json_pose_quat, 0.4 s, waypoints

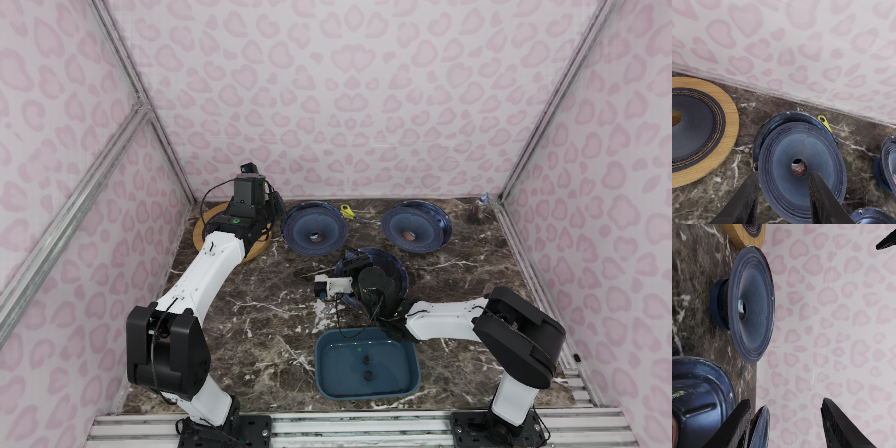R 373 27 177, 91 36 -21, 20 6 98, 49. L 485 216 268, 83 -12 -55, 8 -94 33, 37. Camera -118 65 906, 64 -1 -77, -2 -100 0
{"right": {"position": [0.373, 0.027, 0.177], "rotation": [0.348, 0.442, 0.640, 0.524], "gripper": 0.049}, "left": {"position": [0.485, 0.216, 0.268], "rotation": [0.131, 0.871, 0.116, 0.459], "gripper": 0.037}}

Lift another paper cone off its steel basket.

{"right": {"position": [0.385, 0.100, 0.131], "rotation": [0.511, 0.552, 0.498, 0.431], "gripper": 0.050}, "left": {"position": [0.483, 0.148, 0.261], "rotation": [0.054, 0.928, -0.143, 0.340], "gripper": 0.038}}
